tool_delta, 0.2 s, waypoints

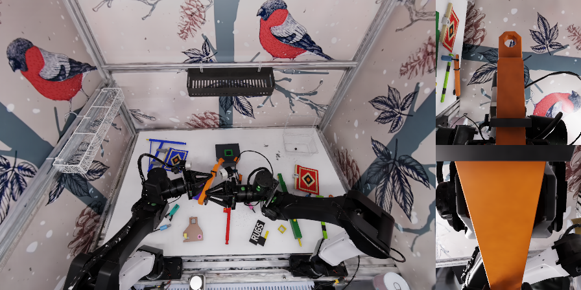R -34 612 302, -100 -3 -5, -3 99 -15, 17. L -37 623 371, 94 6 35, 1 -99 15, 18. Camera 876, -1 76 65, 100 1 0

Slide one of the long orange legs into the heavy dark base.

R503498502500501500483 L500500500500500500482
